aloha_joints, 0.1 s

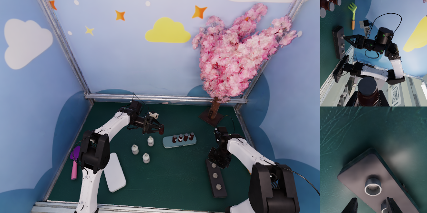R joints 2 91 58 -57 0 34, 260 -302 62, -1 0 -100, -57 -82 0, 37. L joints -18 132 112 -51 83 -35, 394 -6 207, -29 -95 -11, 24 -18 96, 25. Camera -56 -1 860, 68 0 -73, -1 -100 0
[-0.323, 2.301, 1.951, -0.894, 1.454, -0.604, 0.27, 0.037, 1.584, 1.004, -0.987, 0.003, 0.601, 0.40]

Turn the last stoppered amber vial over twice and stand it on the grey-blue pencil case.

[-0.315, 2.340, 1.995, -0.988, 1.496, -1.275, 0.00, 0.037, 1.584, 1.004, -0.987, 0.003, 0.601, 0.41]
